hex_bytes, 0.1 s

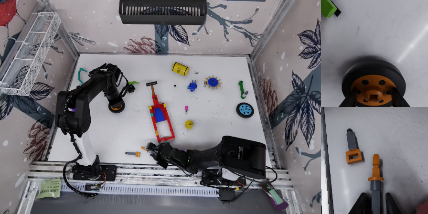R -43 894 203, -71 63 32, 39 -4 92, 29. L -247 870 467, 0 100 1, 49 1 -87, 46. Camera 908, -1 89 45, 100 1 0

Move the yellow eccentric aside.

81D807770800800800AE380080979A80080080080B
